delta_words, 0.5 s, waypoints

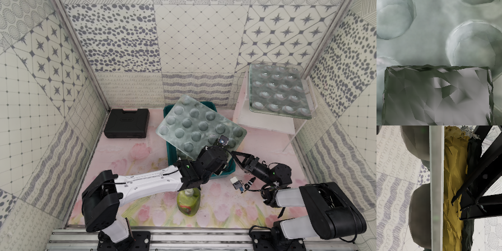R 195 678 404, -81 -12 58, -12 -92 -37, 4. L 120 664 403, 41 49 77, 83 15 -54, 51. Camera 884, 0 77 64, 100 0 0

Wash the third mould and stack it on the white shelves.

R left 2 up 9 near 5 tipaway 3 ccw 1 close 4 L right 45 up 26 away 53 tipaway 1 ccw 1 tipleft 1 close 4
